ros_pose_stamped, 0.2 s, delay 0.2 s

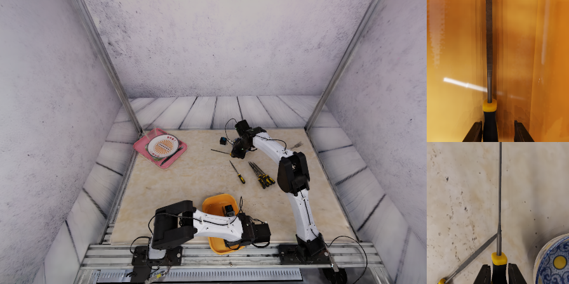R 474 -47 84, 22 34 -92, 94 -31 11, 14. L 76 -14 27, 25 8 -97, 24 -97 -2, 28. Camera -133 60 888, 66 1 -75, -1 -100 -1
right_pose: {position: {x: 0.4736, y: -0.0470, z: 0.0842}, orientation: {x: -0.787, y: -0.582, z: -0.192, w: 0.073}}
right_gripper: {position: 0.0137}
left_pose: {position: {x: 0.0757, y: -0.0142, z: 0.0269}, orientation: {x: -0.984, y: -0.118, z: -0.128, w: 0.026}}
left_gripper: {position: 0.0280}

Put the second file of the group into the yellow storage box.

right_pose: {position: {x: 0.4736, y: -0.0470, z: 0.0842}, orientation: {x: -0.787, y: -0.582, z: -0.191, w: 0.073}}
right_gripper: {position: 0.0000}
left_pose: {position: {x: 0.0753, y: -0.0118, z: 0.0864}, orientation: {x: -0.985, y: -0.113, z: -0.126, w: 0.027}}
left_gripper: {position: 0.0282}
